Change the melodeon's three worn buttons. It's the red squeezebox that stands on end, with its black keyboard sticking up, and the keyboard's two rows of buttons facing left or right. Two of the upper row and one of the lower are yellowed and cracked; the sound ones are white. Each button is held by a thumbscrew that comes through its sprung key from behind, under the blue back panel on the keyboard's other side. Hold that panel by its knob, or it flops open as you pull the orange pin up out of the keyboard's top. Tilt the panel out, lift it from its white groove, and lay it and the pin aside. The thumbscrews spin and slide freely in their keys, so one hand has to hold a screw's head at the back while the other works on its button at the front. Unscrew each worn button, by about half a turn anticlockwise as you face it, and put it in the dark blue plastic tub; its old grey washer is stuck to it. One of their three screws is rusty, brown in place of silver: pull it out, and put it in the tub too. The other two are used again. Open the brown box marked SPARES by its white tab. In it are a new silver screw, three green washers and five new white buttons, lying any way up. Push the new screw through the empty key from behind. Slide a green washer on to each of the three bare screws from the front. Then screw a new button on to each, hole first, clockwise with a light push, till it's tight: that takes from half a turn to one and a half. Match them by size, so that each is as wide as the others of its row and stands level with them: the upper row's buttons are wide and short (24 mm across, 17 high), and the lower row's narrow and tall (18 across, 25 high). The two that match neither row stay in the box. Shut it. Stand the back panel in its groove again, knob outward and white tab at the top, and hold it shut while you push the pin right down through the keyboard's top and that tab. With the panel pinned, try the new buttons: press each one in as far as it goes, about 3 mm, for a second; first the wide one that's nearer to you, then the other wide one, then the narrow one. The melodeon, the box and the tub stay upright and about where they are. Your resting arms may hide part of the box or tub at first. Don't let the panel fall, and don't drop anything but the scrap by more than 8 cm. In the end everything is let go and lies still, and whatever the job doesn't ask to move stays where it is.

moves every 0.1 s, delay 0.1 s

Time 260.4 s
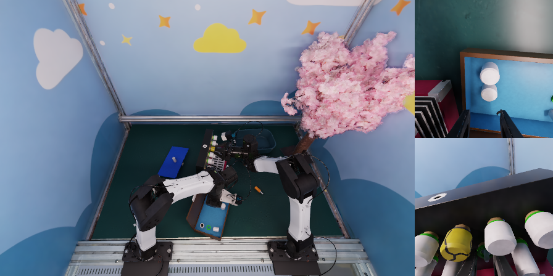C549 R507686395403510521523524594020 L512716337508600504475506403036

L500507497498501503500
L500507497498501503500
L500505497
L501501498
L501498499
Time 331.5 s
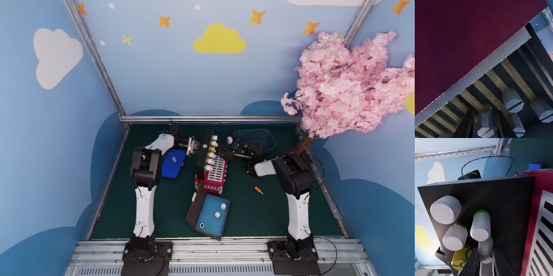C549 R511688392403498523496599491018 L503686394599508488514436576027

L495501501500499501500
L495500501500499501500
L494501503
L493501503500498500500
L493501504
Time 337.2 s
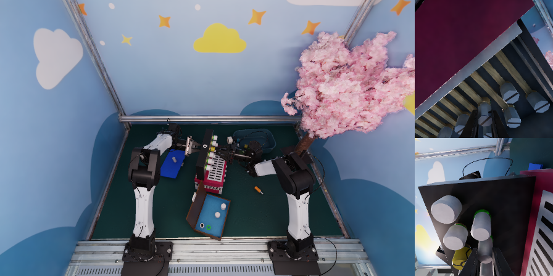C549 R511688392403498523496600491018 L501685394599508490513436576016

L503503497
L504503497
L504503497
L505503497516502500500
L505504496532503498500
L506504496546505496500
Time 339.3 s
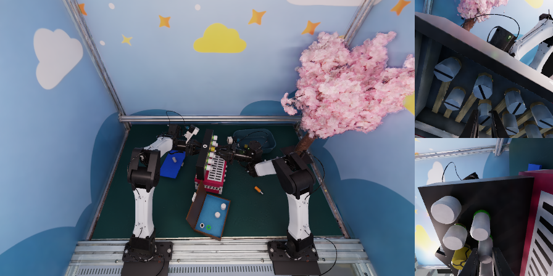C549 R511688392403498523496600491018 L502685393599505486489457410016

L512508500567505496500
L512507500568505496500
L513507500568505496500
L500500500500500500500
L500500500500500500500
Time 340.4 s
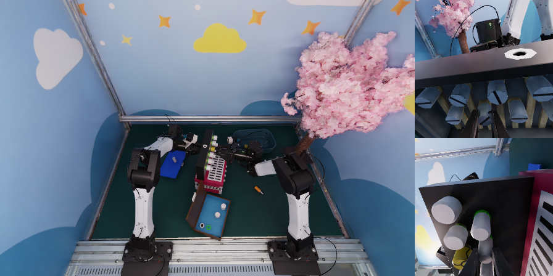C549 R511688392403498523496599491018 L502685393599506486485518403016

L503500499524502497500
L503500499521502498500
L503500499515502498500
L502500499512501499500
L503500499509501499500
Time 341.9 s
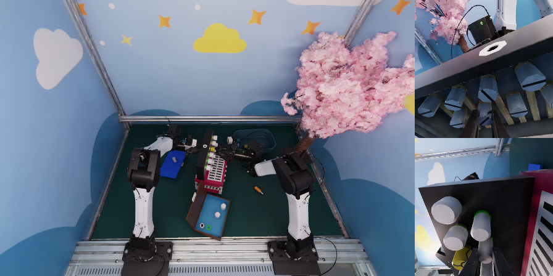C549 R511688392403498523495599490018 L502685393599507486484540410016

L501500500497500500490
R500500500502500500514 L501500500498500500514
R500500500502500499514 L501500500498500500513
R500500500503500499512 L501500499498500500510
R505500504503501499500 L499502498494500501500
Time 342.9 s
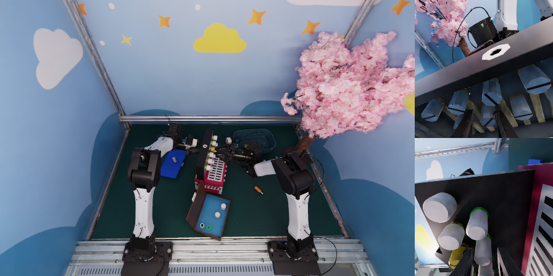C549 R511688391402498522496599490030 L502685394599507486484542411028

R524499494 L473500501495493501500
R518492488500500500500 L470496503497492501500
R510479485500501501500 L472494503497493501500
R499466482499501501500 L483495499495495500500
R493463481497502501500 L491498497493497500500
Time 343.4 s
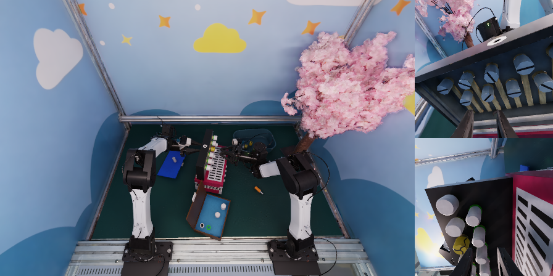C549 R517687390403499524496599488030 L494685395600507493491537407028

R488474484496501501500 L495498496492498500500
R487487489494501501500 L496496498492498500500
R488498496493501500500 L496494499490498500500
R489501499494501500500 L496494499488497500500
R492498500496501500500 L497494500484497501500
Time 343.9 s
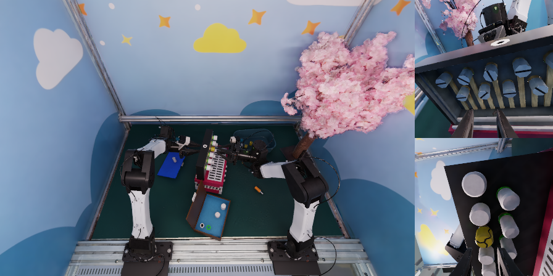C549 R513681386403499523496599487030 L493685394600506493492525403028

R495496501 L499494501480497501500
R497496502 L500493502480497502500
R498496502 L501494502480497503500
R498496501 L501494501482497504500
R498496501 L501495501484497505500
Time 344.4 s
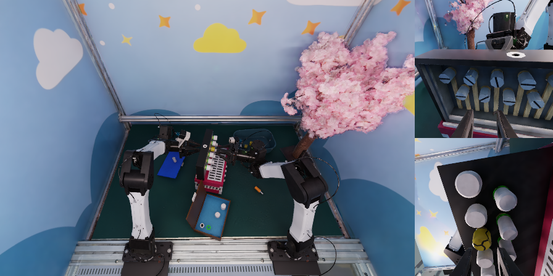C549 R512681386403500524496599485030 L493683394600505494494497400028

R498496500 L501494502486497505500
R499496500 L502492503488498505500
R500497500 L502493501489498506500
R500497499 L502494501489498506500
R500497499 L502498499489498506500
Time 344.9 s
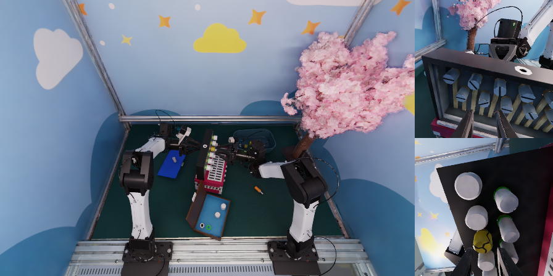C549 R512681386403500524496599483030 L494680394600507494495483402028

R500497499 L502500499489498506500
R500498499 L502499499490498506500
R500498499 L502498500491498506500
R500498499 L503498498493499506500
R500498499 L505498497494500505500
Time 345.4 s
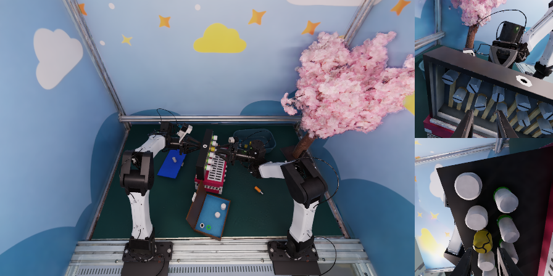C549 R511681386403500524496599483030 L494679394599510494497469405028

R500498499 L505500498497500505500
R500498499 L506502497498500504500
L506503497500501504500
L507502497501501503500
L505502498478498504500
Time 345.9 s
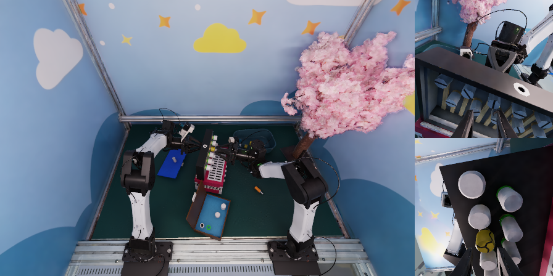C549 R511680386403500524496599484030 L497678392599511491496464407028

L503503500456494506500
L501503501437491507500
L500503502427489508500
L500503501422489508500
L500503501420489508500
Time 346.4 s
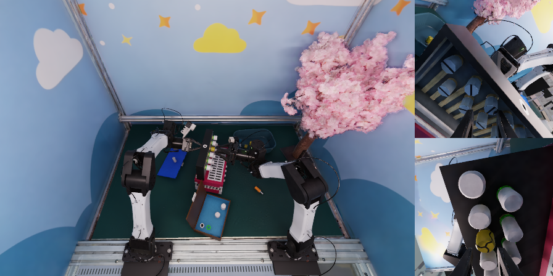C549 R511680386403500524496599484030 L497678392599510492505412452028

L500503501420489508500
L500503501419489508500
L500503501418489509500
L500503501418488509500
L500503501418488509500
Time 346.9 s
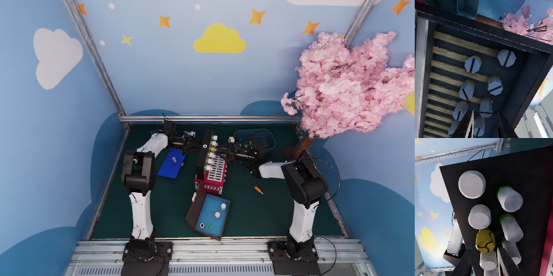C549 R511680386403500524496599484030 L497678391599510493512408538028

L500504502417488509500
L500504501441491507500
L500503501464494505500
L500504501483497504500
L500504501492498503500
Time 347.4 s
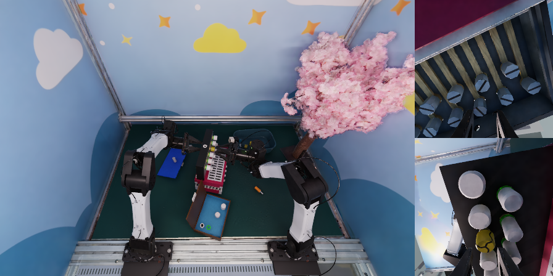C549 R511680386403500524496599484030 L497678392599511495509462592028

L500504501496498503500
L500504501498499503500
L500504500
L500502500
hold
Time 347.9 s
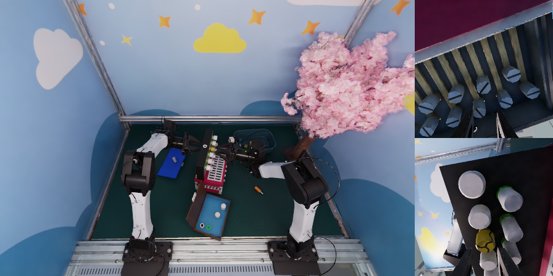C549 R511680386403500524496599484030 L497679392599513495509468594028

hold
hold
hold
hold
hold
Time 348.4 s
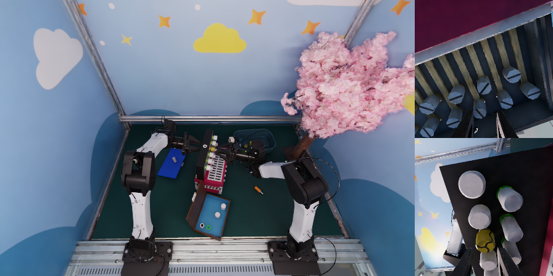C549 R511680386403500524496599484030 L497679392599514496509467594028

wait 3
R500501501 L500501500
R499501501499499500500 L500501499
R498501501498498500500 L501500498501500500500
R497501502497497500500 L501499497
R497501502497497500500 L502498496501501500500
R497501503497498499500 L502498495501501500500
R497502503497498499500 L503497495501502500500
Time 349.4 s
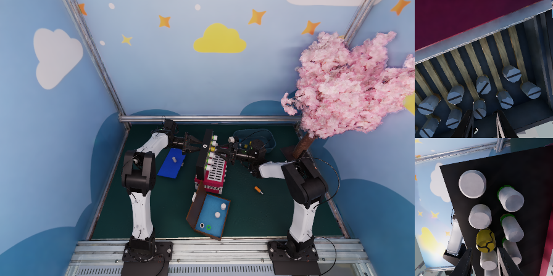C549 R511680386403500524496599484030 L498678392599514495510466593028

R496502503497498500500 L505497494
R496501503 L507497494501502500500
R495501503 L508499494501502500500
R495501504 L505499495
R495502504 L504499496500501500500
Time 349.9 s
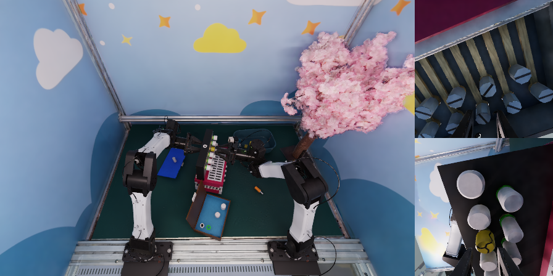C549 R511680386403500523496599483030 L501678390599514492513465593028

R494503504 L503499497
R494503504498498500500 L502499497
R493503505498497500500 L501499497
R493504505498497500500 L500500498
R493505505498498500500 L500500497
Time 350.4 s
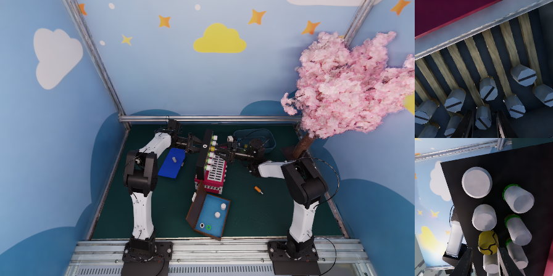C549 R510679386403499522496599485030 L502678389599514491513464592028

R494506504498498500500 L500499497
R494505504498498500500 L499499497
R495505505 L499498498
R496505505 L499497499
R497505505 L500497499
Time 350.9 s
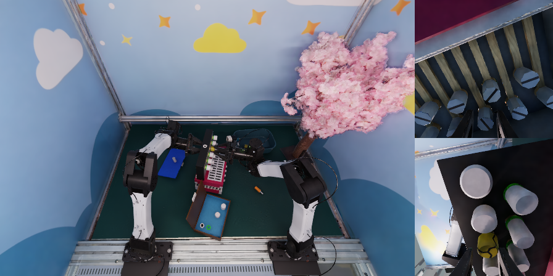C549 R509679386402499521496599485030 L502678389599514491513465593028

R498505503
R499504501
R499503500
hold
hold
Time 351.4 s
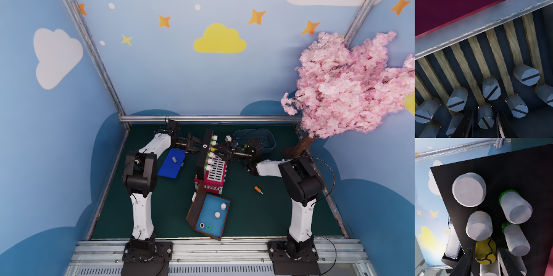C549 R508680387402499521496598483030 L502678389599514492513465593028

hold
hold
R500500500499500499470 L500500500500501500481
R500500500499500499470 L500500500500501500481
R500500500500500500477 L500499500500501499490
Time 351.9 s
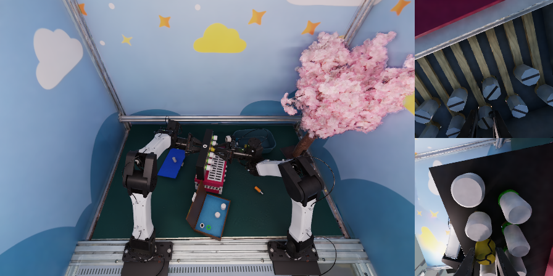C549 R508680387402500520496598483024 L502678389599515492513465593018

R500501500500500500478 L500500500500501499494
R500501500500500500478 L500500500499501499494
L500500500499501499494
R501500500523501495490 L501500500
R501500500546501491490 L502500500
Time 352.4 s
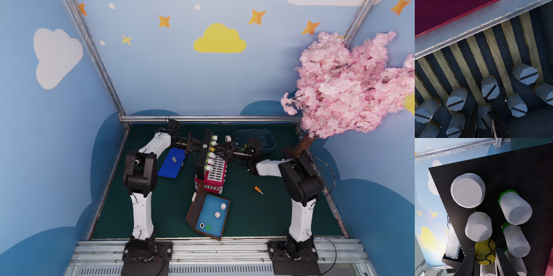C549 R508680387402500520496599484024 L502678389598516492514464592017

R501500500565501487490
R501500500576501485490
R501501500581501484490
R501501500583501484490
R501501500584501484490
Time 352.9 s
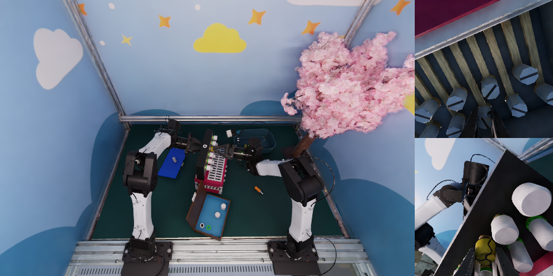C549 R508680389402500520511582556024 L502678389598516492514464592017

R501501500584501484490
R501501500584501484490
R501501500585501484490
R501501500585501483490
R501501500585501483490
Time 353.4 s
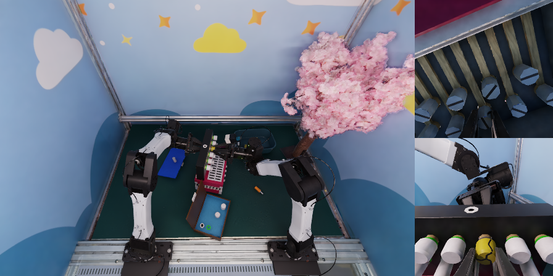C549 R509678390402500520519483597024 L502678389598515491513465593017

R501501500584501483490
R501502500583501483490
R501501500583501484490
R501501499583501484490
R501501499583501484490
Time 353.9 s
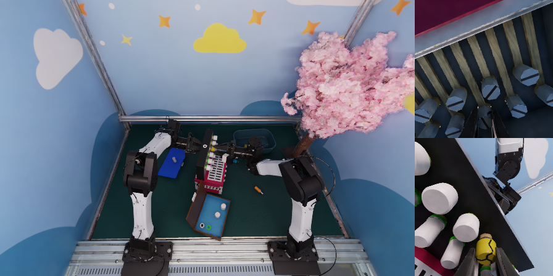C549 R509676389402500519509411544024 L502678389599515491513465593017

R500502499583502483490
R501501499560502488490
R502501499537501492490
R504501499518501496490
R506501498509501498490
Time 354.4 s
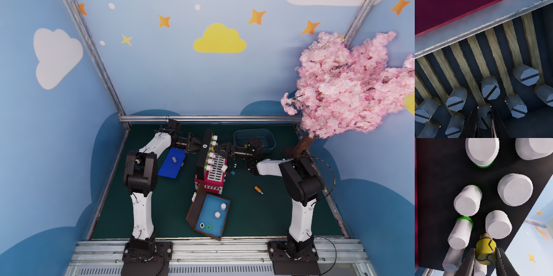C549 R509676388402500519494406467024 L502678389599515491513465593017

R509501497504501499490
R511501497
R512501495
R515501496
R516501495
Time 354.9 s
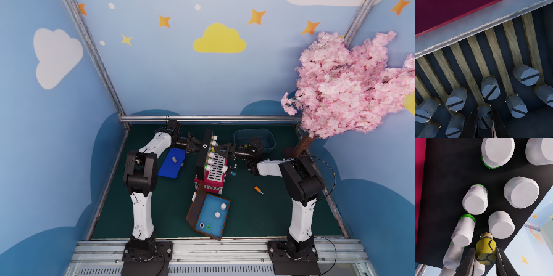C549 R510676387402500519493407463024 L502678389599515491513465593017

R514501495
R512500496
R509498496
R507499496
R507498496
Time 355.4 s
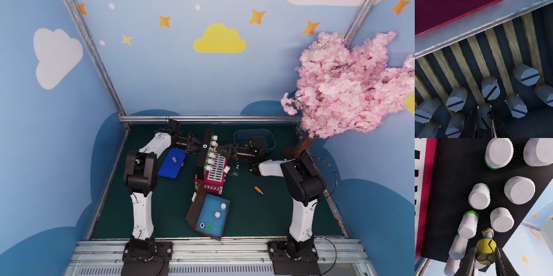C549 R512677387402500519493407464024 L502678389599515491513465593017

R507498497
R506498498
R503497499
R501497499
hold
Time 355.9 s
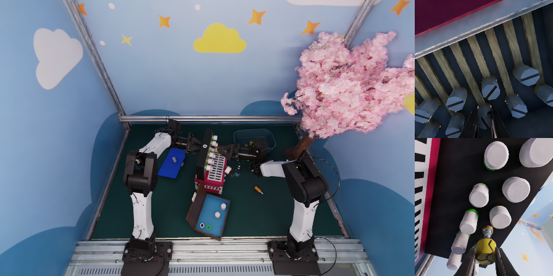C549 R514676386402500520492407464024 L502678389599515491513465593017

hold
hold
hold
R508501500499501500490
R515501499498502500490
R519503505492505501490
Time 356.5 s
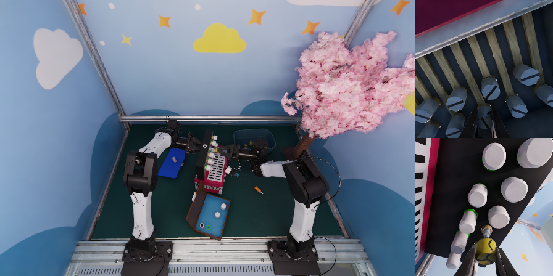C549 R515677386402501521492407465024 L502678389599515491513465593017

R517504510488509502490
R515506515483512504490
R514509518479514505490
R516508522477516505490
R518507524477518505490
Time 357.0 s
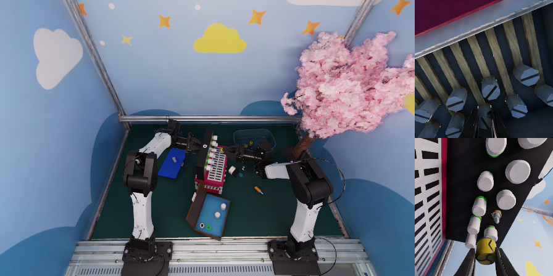C549 R521679389405503530491402481024 L502678389599515491513465593017

R519509524476518505490
R519510524475519506490
R520512524475519506490
R520513524474519506490
R520513523475519506490
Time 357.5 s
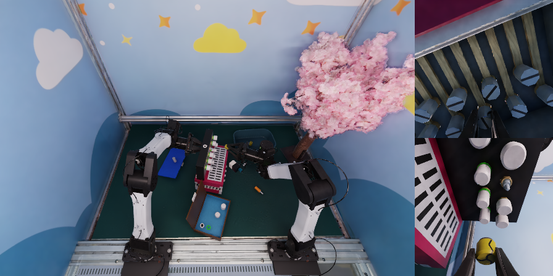C549 R528683398414510549495401512024 L502678389599515491513465593017

R520512523475519506490
R520511524475519506490
R520510525475519506490
R520507526476519506490
R520505526477519506490
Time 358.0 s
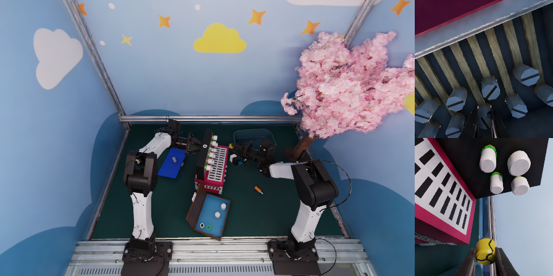C549 R535689404424522561504408539024 L502678389599515491513465593017

R520505525478519506490
R520506525477519506490
R520506524477519506490
R520507524477519506490
R520511523476519506490
